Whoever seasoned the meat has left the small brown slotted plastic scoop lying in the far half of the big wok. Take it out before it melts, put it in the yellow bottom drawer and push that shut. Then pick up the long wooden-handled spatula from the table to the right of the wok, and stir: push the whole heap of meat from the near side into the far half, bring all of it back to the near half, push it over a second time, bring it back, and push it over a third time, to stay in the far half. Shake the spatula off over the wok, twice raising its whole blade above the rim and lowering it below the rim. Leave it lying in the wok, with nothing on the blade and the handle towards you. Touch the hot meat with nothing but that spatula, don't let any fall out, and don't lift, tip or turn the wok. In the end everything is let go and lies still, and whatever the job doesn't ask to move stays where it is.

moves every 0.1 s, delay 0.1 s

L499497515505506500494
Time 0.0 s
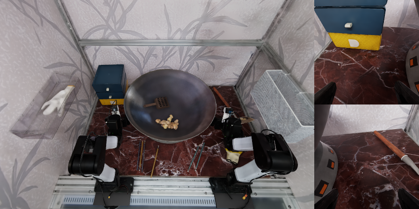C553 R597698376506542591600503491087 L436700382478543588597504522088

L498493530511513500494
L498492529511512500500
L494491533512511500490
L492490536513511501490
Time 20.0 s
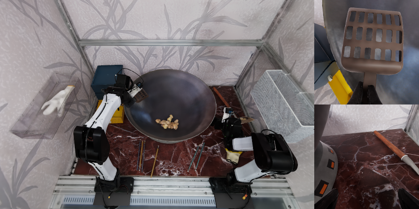C553 R597698376506542591600503491087 L454676387498584555572539443005

L460468490512494499500
L461467489513495500500
L461467490514496501500
L462468491514497501500
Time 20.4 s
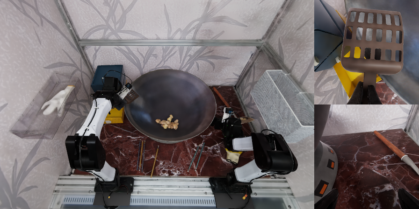C553 R597698376506542591600503491087 L442674383493583556577540451005

L461470492513497502500
L461476492511498504500
L462480491509498506500
L462485489507499507500
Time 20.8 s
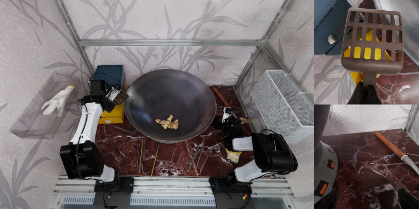C553 R597698376506542591600503491087 L426672377486581557581542459005

L472483493508501506500
L473495491501502510500
L476505490494504512500
L481503493494505512500
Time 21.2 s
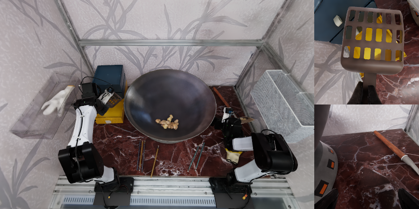C553 R597698376506542591600503491087 L418674373482582554579545458005

L484512496489506511500
L488516501487507511500
L491507503492506509500
L492502507493507509500
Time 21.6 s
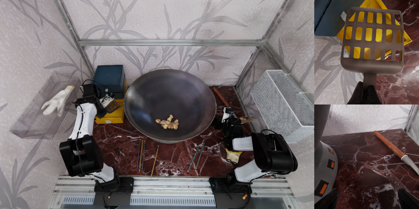C553 R597698376506542591600503491087 L414683370478589541575542449005

L492497509495508508500
L492498513495508508500
L495498510496508507500
L496495510498506505500
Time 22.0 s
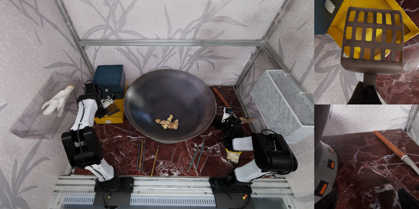C553 R597698376506542591600503491087 L412688371476592532570539441005

L495490511500505504500
L494488513502504504500
L494490513502504503500
L494491512502504503500
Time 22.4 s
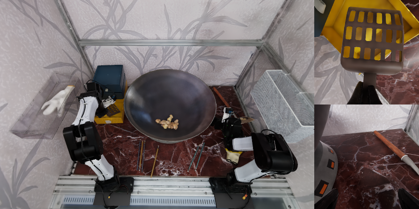C553 R597698376506542591600503491087 L411690372476593527568536436005

L494491513502504503500
L495489511503503503500
L496487509504503503500
L497485508504503502500
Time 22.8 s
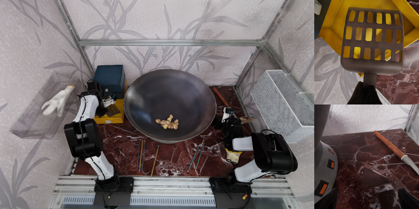C553 R597698376506542591600503491087 L410692374476594526567535435005

L498485507505502502500
L498485508505502502500
L498486507505502502500
L498486507505502502500
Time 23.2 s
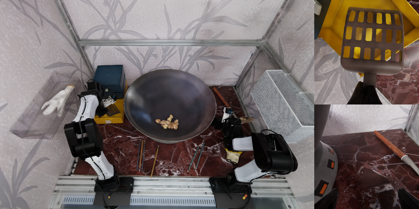C553 R597698376506542591600503491087 L410691374476593526566536434005

L498488506504502502500
L499490504503501502500
L499492503503500501500
L499494502
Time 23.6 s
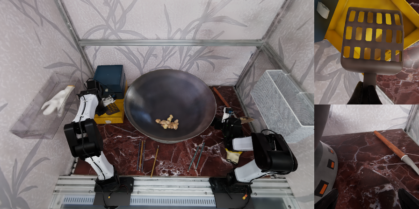C553 R597698376506542591600503491087 L410690375475593528565537434005

L499495501
L500496500
L500498500
hold
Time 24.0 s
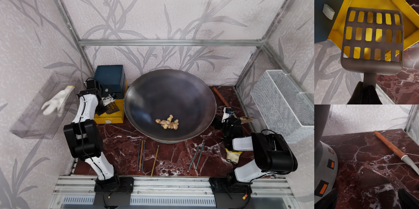C553 R597698376506542591600503491087 L409688376475592530565539434005

hold
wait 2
L499508506501501500500
L498514512502501501500
L498525515
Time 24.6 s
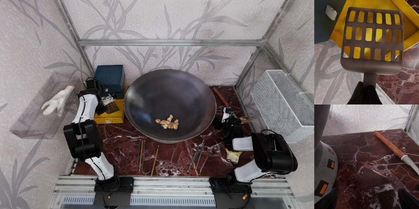C553 R597698376506542591600503491087 L409688377474591531565540435005

L498538514498500501500
L499547513494500501500
L500549514492500503500
L504537521495501502500
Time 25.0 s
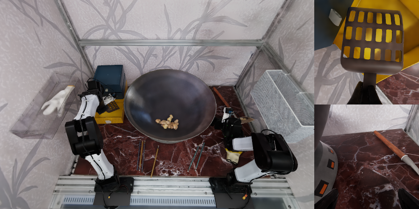C553 R597698376506542591600503491087 L407695382472591532564542436005

L506525527499502501500
L504518526504502495500
L502516522507502490500
L501521513506502487500
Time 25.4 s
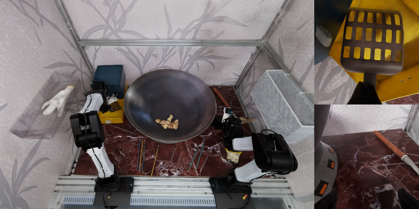C553 R597698376506542591600503491087 L409700388473591533562542434005

L500524512507502485500
L499526512507502485500
L500527512508502485500
L500527510507502485500
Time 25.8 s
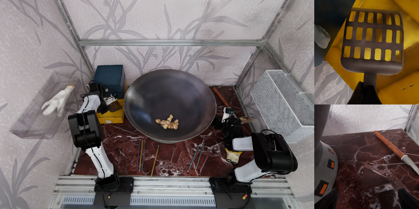C553 R597698376506542591600503491087 L408704390484591538566538436005

L500528508507501484500
L501523507505501488500
L501522503503501490500
L502522500500500492500
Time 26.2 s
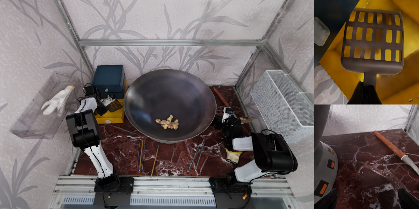C553 R597698376506542591600503491087 L408707391492590543570536438005

L501522498499500493500
L500523497499500493500
L500525496498500494500
L501527496498500495500
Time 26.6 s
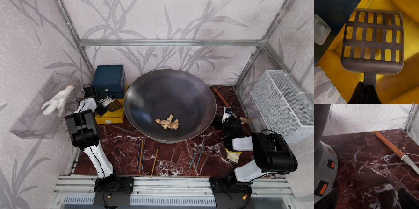C553 R597698376506542591600503491087 L407708392495589544571535438005

L503527496497500495500
L504527494496500495500
L504524494496500495526
L504523493496500495526
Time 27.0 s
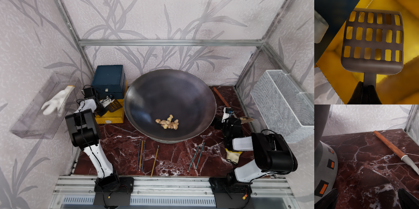C553 R597698376506542591600503491087 L406710393495589545571535439010

L504523493496500495515
L505523492495500495500
L505524491495500495500
L504521491495500496500
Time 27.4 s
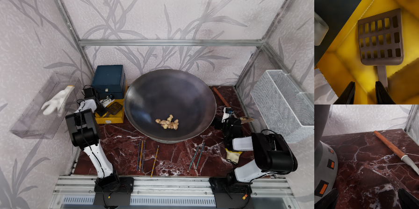C553 R597698376506542591600503491087 L407712393496589545571534439030

L502514493497500497500
L500504498
hold
hold
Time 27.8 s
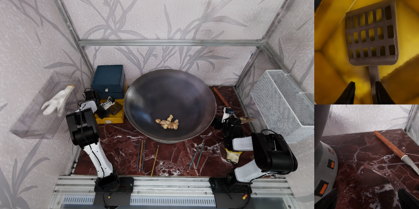C553 R597698376506542591600503491087 L408716390499591542572530438030

hold
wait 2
L505487502505496496500
L510475504510492492500
L513463500515489489500
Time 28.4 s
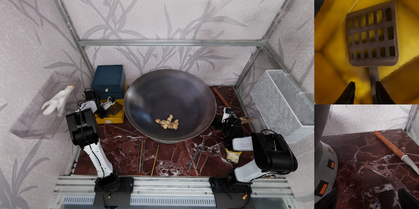C553 R597698376506542591600503491087 L409716390500590543575529440030

L513450497519488488500
L509447494521488488500
L506451491522488489500
L504460487521488489500
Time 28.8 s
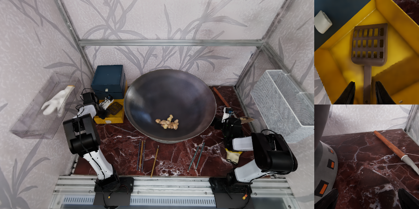C553 R597698376506542591600503491087 L413705387504582558584528454030

L504466484521489489500
L502469485522489489500
L500470485523489490500
L499475486524489491500
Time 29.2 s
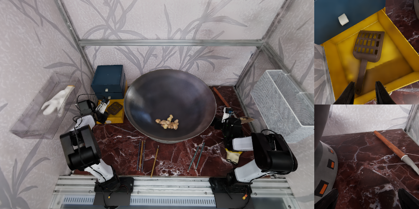C553 R597698376506542591600503491087 L415700380505571570592523470030

L499478487525489491500
L499484489525489492500
L498487491525489493500
L497489496524490494500
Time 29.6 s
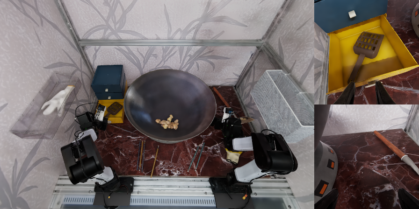C553 R597698376506542591600503491087 L417702373504560580597517483030

L495489499523491496500
L494488503522492497509
L494492504520492497509
L495493505518492497512
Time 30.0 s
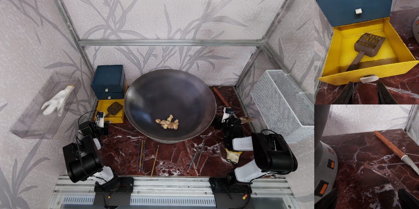C553 R597698376506542591600503491087 L417705371500548588599510494036

L495492506518492498508
L495493508517492498511
L496496508516492498508
L497496507512494499509
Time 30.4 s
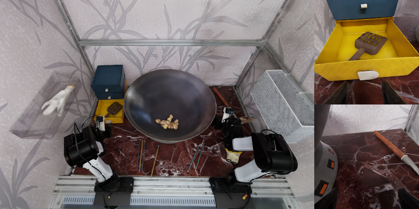C553 R597698376506542591600503491087 L417711371497540591600502502051

L499493506509496501505
L499490506507497503500
L499494505505497502500
L500500502502498501500
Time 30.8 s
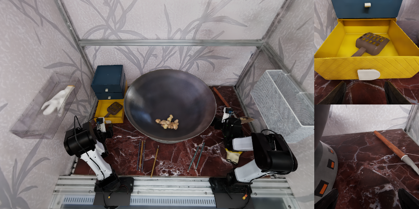C553 R597698376506542591600503491087 L417713372495536593600500505057

L501502501
L501501501501498501500
L502503501
L501501501501498501500
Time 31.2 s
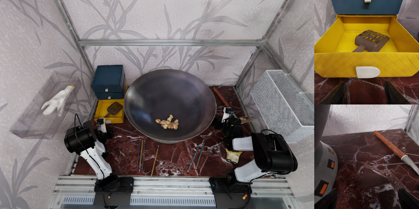C553 R597698376506542591600503491087 L418715372496537593600498505057

hold
L499495502502499502500
L499495502502499502500
L499495502502499502500
L499495502502499502500
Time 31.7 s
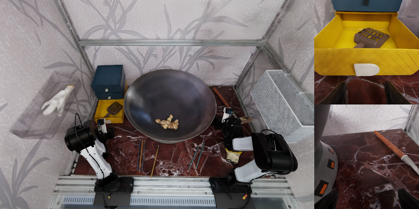C553 R597698376506542591600503491087 L418716372495537593600498506057

L499496501
L499498500
hold
hold
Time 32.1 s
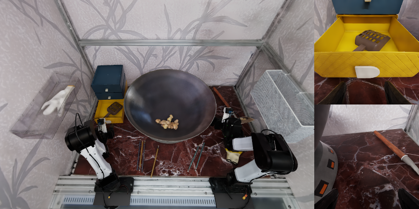C553 R597698376506542591600503491087 L418715372494536593600499507057

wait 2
L502502502
L503503505
L503503510
L500503515
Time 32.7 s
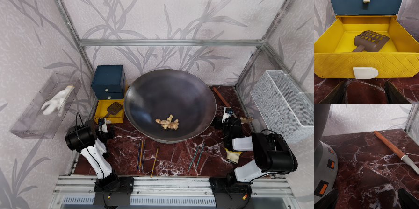C553 R597698376506542591600503491087 L419716372495536593600499506057

L497499516
L496498512
L498502505498499499460
L499503502497499499460
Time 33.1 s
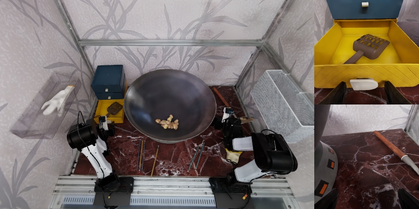C553 R597698376506542591600503491087 L419714376494534594600500506048

L499501503498500499462
L499501502498500499465
L499501502498500499465
L499501502498500499465
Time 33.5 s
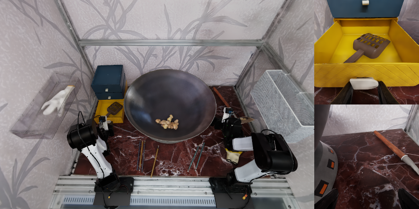C553 R597698376506542591600503491087 L419715376494535593600500506036

L499507506497500499490
L499513508496500499490
L499513515497499499490
L500513519497499499490
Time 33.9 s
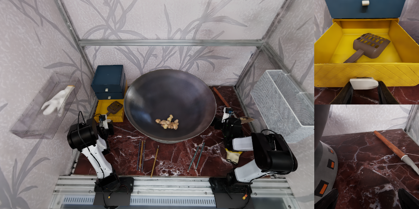C553 R597698376506542591600503491087 L418714379494535593600500506036

L500512521
L500511521497500499490
L499511521
L499511521498500499490
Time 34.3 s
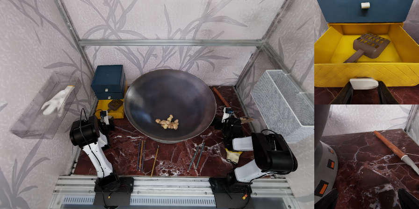C553 R597698376506542591600503491087 L418715388494535593600500506036

L499511521
L499511522
L499514521
L499516521
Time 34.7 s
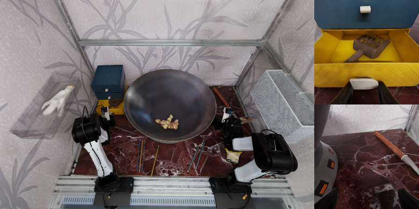C553 R597698376506542591600503491087 L418715395495535594600500506036

L500518520497499499490
L499520520496499499490
L500522519495499499490
L500524518494500499490
